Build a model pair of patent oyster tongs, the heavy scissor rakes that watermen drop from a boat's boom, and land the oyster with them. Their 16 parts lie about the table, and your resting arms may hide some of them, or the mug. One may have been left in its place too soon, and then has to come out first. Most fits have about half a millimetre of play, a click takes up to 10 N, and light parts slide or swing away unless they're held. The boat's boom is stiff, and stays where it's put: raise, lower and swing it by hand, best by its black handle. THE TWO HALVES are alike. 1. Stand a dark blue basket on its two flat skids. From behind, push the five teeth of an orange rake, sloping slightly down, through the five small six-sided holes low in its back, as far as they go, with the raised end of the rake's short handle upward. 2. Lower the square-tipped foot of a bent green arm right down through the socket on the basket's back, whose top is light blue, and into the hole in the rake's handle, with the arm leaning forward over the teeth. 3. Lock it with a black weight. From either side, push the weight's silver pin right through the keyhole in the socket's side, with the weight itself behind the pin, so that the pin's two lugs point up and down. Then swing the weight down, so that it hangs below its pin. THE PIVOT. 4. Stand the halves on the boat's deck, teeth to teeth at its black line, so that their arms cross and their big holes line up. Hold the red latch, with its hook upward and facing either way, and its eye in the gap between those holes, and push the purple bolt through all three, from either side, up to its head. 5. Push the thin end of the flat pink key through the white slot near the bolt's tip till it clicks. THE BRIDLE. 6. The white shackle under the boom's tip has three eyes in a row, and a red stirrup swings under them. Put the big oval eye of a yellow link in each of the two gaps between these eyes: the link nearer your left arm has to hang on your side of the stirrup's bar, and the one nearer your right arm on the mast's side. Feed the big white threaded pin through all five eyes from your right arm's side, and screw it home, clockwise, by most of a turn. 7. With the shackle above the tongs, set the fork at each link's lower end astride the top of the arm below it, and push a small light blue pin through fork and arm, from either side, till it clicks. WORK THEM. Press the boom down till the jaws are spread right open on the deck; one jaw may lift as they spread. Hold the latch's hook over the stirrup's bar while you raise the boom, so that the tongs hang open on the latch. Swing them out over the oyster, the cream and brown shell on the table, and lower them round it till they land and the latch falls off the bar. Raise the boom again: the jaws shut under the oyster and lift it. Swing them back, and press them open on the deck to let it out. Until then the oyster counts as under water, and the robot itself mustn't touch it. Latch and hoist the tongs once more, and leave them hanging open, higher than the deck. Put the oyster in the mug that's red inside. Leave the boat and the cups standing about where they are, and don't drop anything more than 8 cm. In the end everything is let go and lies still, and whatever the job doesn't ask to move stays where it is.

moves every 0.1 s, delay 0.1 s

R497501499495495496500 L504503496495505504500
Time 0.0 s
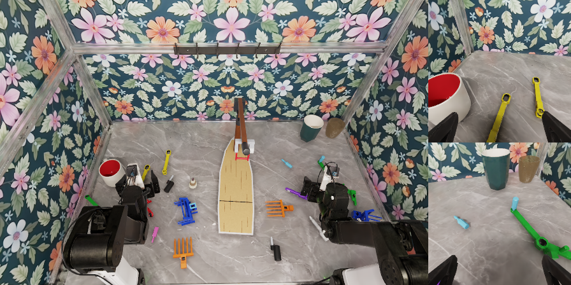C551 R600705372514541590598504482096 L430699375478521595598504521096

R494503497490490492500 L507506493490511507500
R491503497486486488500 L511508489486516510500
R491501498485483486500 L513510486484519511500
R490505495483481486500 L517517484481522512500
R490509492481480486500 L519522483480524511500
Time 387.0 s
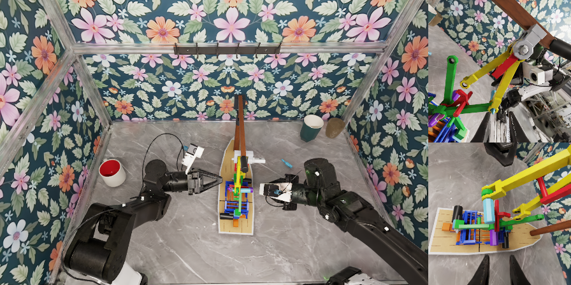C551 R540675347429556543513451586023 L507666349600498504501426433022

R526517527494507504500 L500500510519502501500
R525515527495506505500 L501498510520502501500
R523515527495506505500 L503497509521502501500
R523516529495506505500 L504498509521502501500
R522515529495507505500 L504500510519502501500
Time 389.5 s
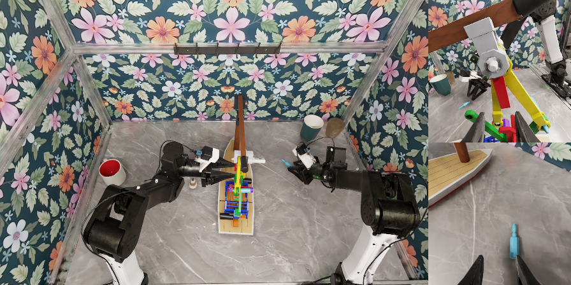C551 R580714394443558558571499571036 L517666358600500494494511401035

R509507516499506501500 L503502503
R509508515499506501500 L501501502
R509507514500505500500
R508505511500505500500
R507503510501504499500
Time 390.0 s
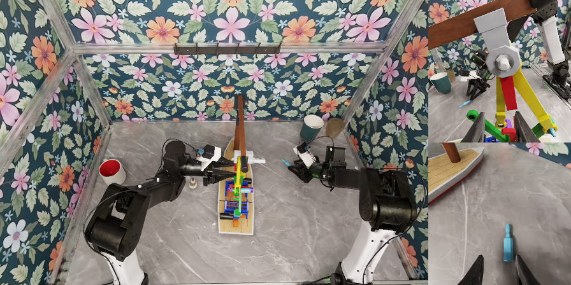C551 R581716396444558559574502568036 L518666359600501495495509401035

R506502509501503499500
R506503509501503499500
R506503508500503499500
R505503507
R504501505
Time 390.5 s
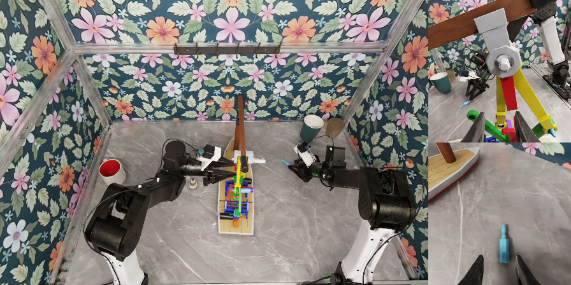C551 R582717398445558560575502566036 L518666359600501495495509401035

R502501502
hold
hold
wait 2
R497505503501500501500 L505502499
R496509505 L509504499
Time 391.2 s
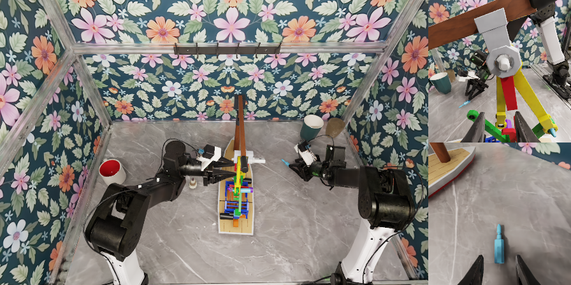C551 R583717399447558561576501565036 L518667359600501495495509401035

R495512506 L511506499
R494510506 L510505500
R495504506502499501500 L507503502
R493502507503499501500 L506501502
R492502506 L506501502502498499500
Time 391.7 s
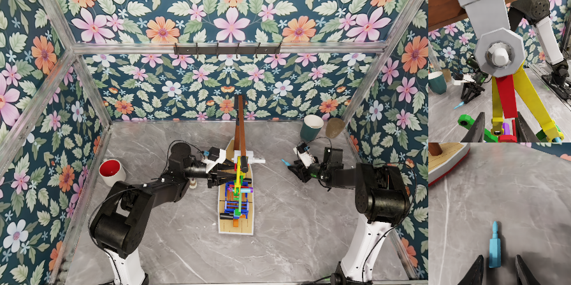C551 R583722401447558562577502564036 L522669358600501494493508401035

R491504505 L507502502
R490504505 L508503502
R490502504 L505502502
R491500503 L502500502
R492500500 L500498502
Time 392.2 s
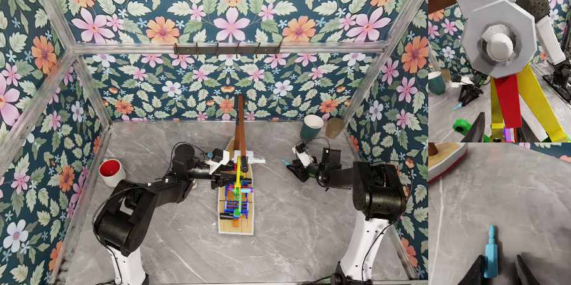C551 R583723403447557563577502564036 L524670358600501494494508401035

R493500500 L500498502
R493500499 L500498502
R493500500 L500498502
R494500500
R497500500
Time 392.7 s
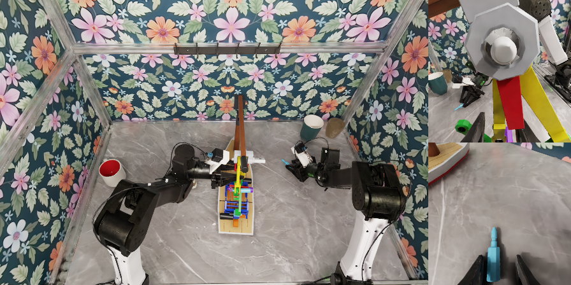C551 R581723403446557562576502565036 L524670358600501495495509401035

hold
hold
hold
R500500500500500500469 L500500499501500500464
R500501499500500500469 L500500499500500500464
R500500499500500500484 L500500499500500500484
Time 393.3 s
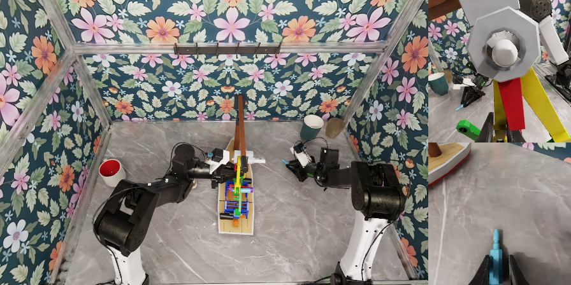C551 R581723403446557562576502565017 L524670358600501495495510401014

R500500499500500500494 L500500499500500501489
R500500499500500500494 L500500499500500501489
R500500499500500500494 L500500499500500501489
hold
hold
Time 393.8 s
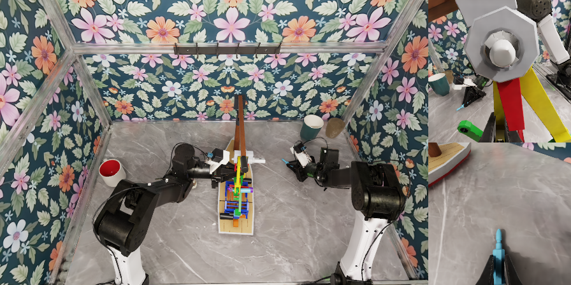C551 R581723403446557562576502565012 L524670359600501496495511401011

hold
hold
hold
hold
hold
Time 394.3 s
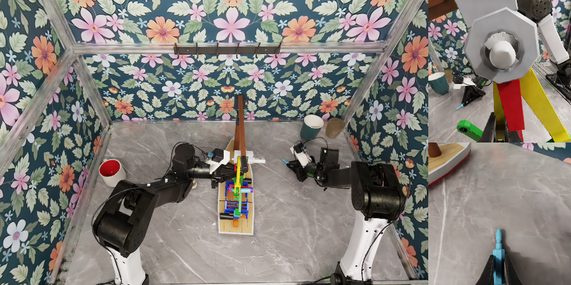C551 R581723403446556562576501565012 L524670358600502496495510401012

hold
R500489499 L500501500
R500477499 L500503500
R499471499500499499490 L500504500
R498464499 L500505501
R492461497507495496490 L500506501
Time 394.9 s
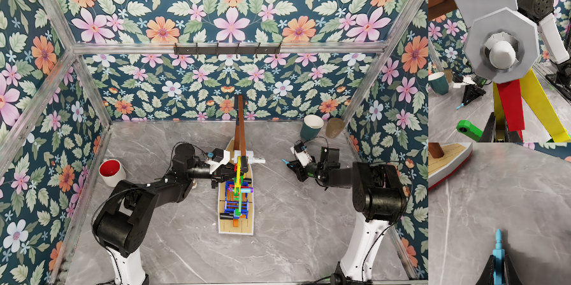C551 R581721402446558561576503565012 L524670358600502495495510401012

R486462493511491494490 L500508501
R480462487515486491490 L500508501
R476464482517483490490 L500508501
R474464479519482489490 L500508501
R472462478520480489490 L500508501
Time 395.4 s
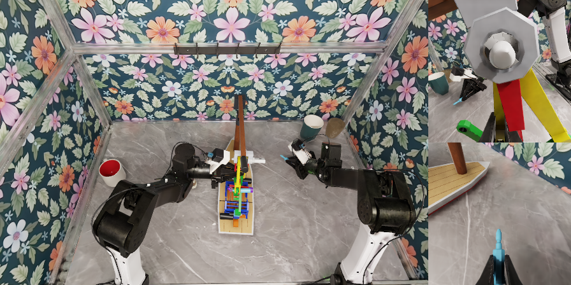C551 R575710398443554562568488572012 L524670358600502496495510401012

R471460478522480489490 L500508500
R472459479523480489490 L499507500
R472460477523480489490 L499507499
R473461476523480489490 L499507499497501501490
R473461476524480490490 L499507499497501501490
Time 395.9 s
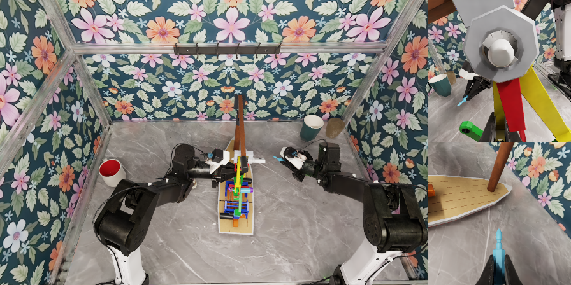C551 R565699390437548561548463579012 L524670359600500496496513401012

R473463474524480490490 L499507499497501501490
R473465473524481490490 L499507499496501501490
R473465473524481490490 L499505499496501501490
R474464473524482491490 L500504499497501501490
R475465473524482491490 L500503500
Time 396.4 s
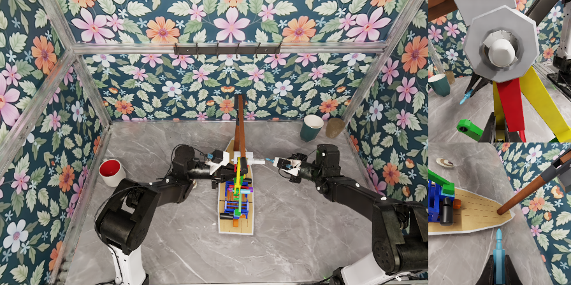C551 R555687381430541558525438574012 L524671359600500495495513401012

R478469473522484492490 L500503500
R480472475521485492490 L500502500
R482477478518487494490
R483480480516488494490
R488487485511491496490
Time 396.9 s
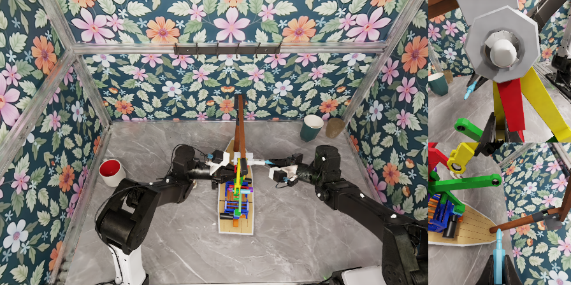C551 R547678373423533555507420559012 L524671358600501495494511401012

R487489489508494498490
R487492491506496499490
R486492492505496499490
R489491496505498499490
R492491499504500499490
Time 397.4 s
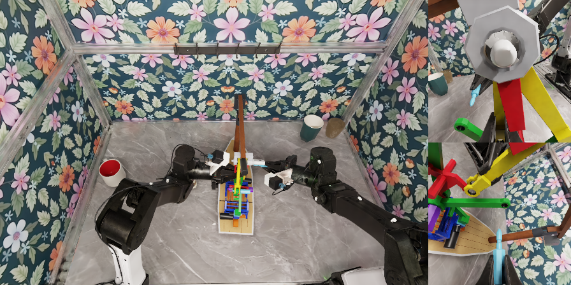C551 R542676369420532551501416555012 L524672358600501494494511401012

R492490501504500500490
R492491502504501500490
R491491503503501500490
R493492503
R497492503
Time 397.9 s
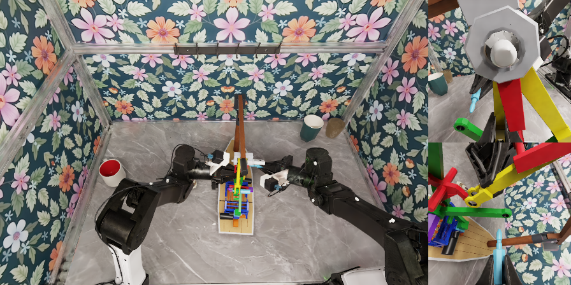C551 R538676369420532551499415553012 L524672358600501494494511401012

R499492504
R500492504
R499492504
R499492504
R499492503
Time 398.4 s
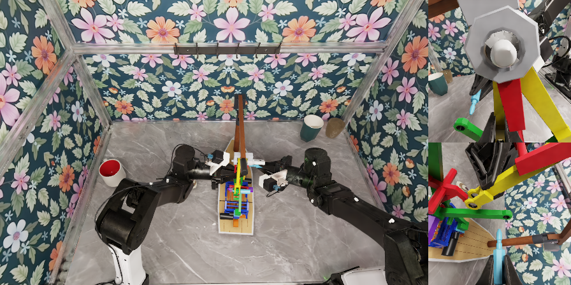C551 R538676369420532551500415553012 L524672358600501494494511401012

R499493502
R499497501
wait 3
L500498503504499499490
L501497506509499498490
L501496508513499498490
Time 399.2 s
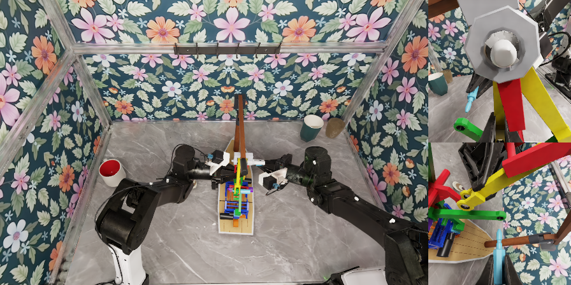C551 R538674370420531552500415552012 L524672358600501494494511401012

L502495510516499497490
L502494510518499497490
L502492510520499496490
L501493508516499497490
L501493506513500497490
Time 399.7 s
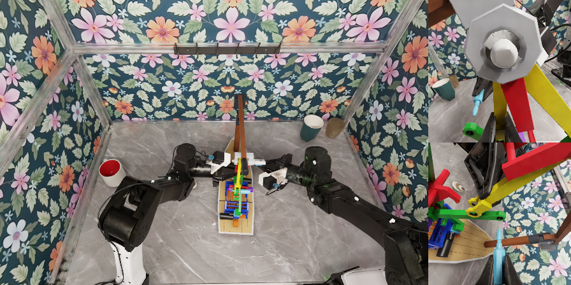C551 R538674370420531552500414552012 L525671361600500495495523403012

L500494504510500498490
L500494503508500498490
L500494502507500498490
L500494502507500498490
L500495502506500498490
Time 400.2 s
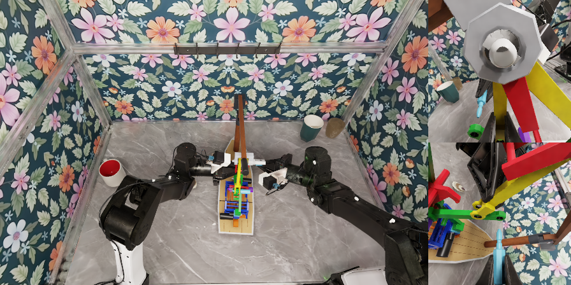C551 R538674370420531552500414552012 L526671361600500495495528404012

L499495501505500498490
L499495501504500498490
L499495500503500499490
L499496500
L500496500
